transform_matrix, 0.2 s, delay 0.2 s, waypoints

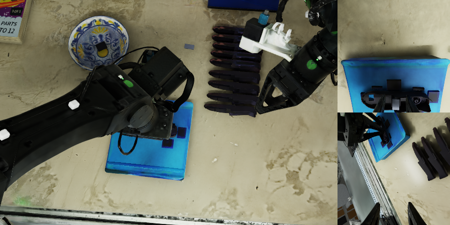R 255 -130 138, -34 56 -76, 59 -50 -63, 39. L 243 72 45, 13 -8 -99, -16 -99 6, 26. Camera 3 2 860, 31 4 -95, 1 -100 -4
right matrix: 0.732 0.592 -0.338 0.255 0.662 -0.498 0.561 -0.130 0.163 -0.634 -0.756 0.138; gripper: 0.039
left matrix: 0.979 -0.156 0.130 0.243 -0.146 -0.986 -0.083 0.072 0.141 0.062 -0.988 0.045; gripper: 0.026

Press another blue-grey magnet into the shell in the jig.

right matrix: 0.730 0.593 -0.339 0.254 0.664 -0.501 0.554 -0.130 0.159 -0.631 -0.760 0.139; gripper: 0.038
left matrix: 0.980 -0.153 0.131 0.249 -0.142 -0.986 -0.090 0.070 0.143 0.070 -0.987 0.080; gripper: 0.027
